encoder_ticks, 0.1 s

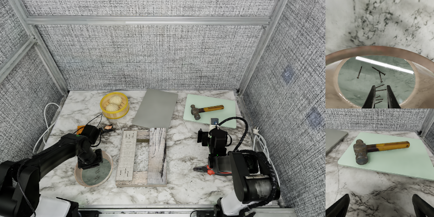R joints 3 89 22 42 5 2, 386 -307 74, 90 -7 -42, -6 -100 5, 92. L joints -13 82 45 -49 -1 -30, 224 255 35, 7 0 -100, 29 -96 2, 13. Camera -131 -64 872, 64 0 -77, 0 -100 0
2078,3064,2299,2527,2107,2066,92,1903,2980,2558,1492,2041,1705,13

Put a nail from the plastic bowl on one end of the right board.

2078,3064,2299,2527,2107,2066,92,1995,2883,2455,1585,2043,2028,13
